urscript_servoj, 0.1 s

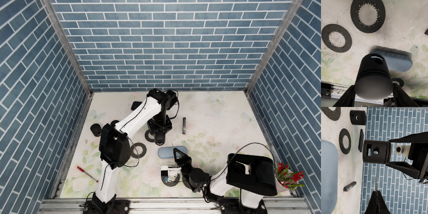R joints 73 102 17 80 47 -91, 223 -14 130, 90 42 -7, 2 10 99, 2. L joints -38 119 117 -90 2 -56, 302 64 165, -5 0 -100, 31 -95 -2, 56. Camera -130 62 889, 64 0 -77, -1 -100 0
servoj([1.2699, 1.7828, 0.3034, 1.3913, 0.8217, -1.5923]) # right
rq_move(250) # right
servoj([-0.6647, 2.0826, 2.0420, -1.5706, 0.0315, -0.9800]) # left
rq_move(99) # left

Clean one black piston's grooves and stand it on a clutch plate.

servoj([1.0922, 1.6646, 0.1566, 1.5017, 0.3898, -1.5875]) # right
rq_move(255) # right
servoj([-0.6924, 2.0125, 1.9387, -1.5130, -0.0029, -0.3527]) # left
rq_move(212) # left
